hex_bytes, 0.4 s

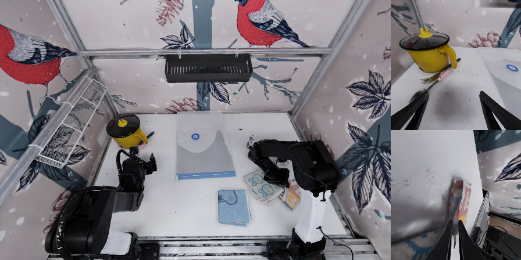R 409 764 306, 69 66 -31, 52 -74 -42, 9. L -256 696 417, -12 33 94, 99 -1 13, 91. Camera 796, -1 77 64, 100 1 0

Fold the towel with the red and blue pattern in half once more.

7FE807807805800801FFF800800800800800800000
